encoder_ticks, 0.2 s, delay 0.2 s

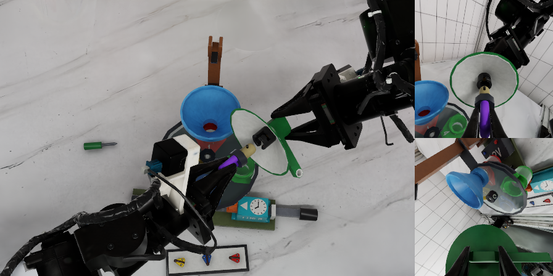R joints 14 89 90 -74 -46 62, 274 -107 264, 1 75 -66, -65 -50 -58, 31. L joints -65 62 34 23 -16 -20, 202 -17 271, 65 -76 -9, -71 -64 31, 9. Camera -10 16 853, 41 -1 -91, -1 -100 1
2203,3059,3072,1208,1523,2759,31,1312,2749,2436,2305,1866,1826,9

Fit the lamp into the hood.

2203,3059,3072,1208,1523,2759,0,1314,2775,2448,2315,1863,1827,0
